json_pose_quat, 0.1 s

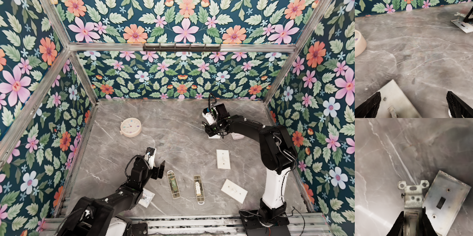R 454 -145 59, 43 22 -88, 40 -92 -3, 21. L 291 161 84, 80 -37 -48, -42 -91 1, 91. Camera -108 106 923, 61 -8 -79, -11 -99 2
{"right": {"position": [0.454, -0.145, 0.059], "rotation": [0.066, -0.948, -0.195, -0.241], "gripper": 0.021}, "left": {"position": [0.291, 0.161, 0.084], "rotation": [0.113, 0.840, -0.184, 0.499], "gripper": 0.091}}

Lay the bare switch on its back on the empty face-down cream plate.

{"right": {"position": [0.476, -0.174, 0.061], "rotation": [0.023, -0.960, -0.064, -0.272], "gripper": 0.000}, "left": {"position": [0.292, 0.161, 0.084], "gripper": 0.092}}
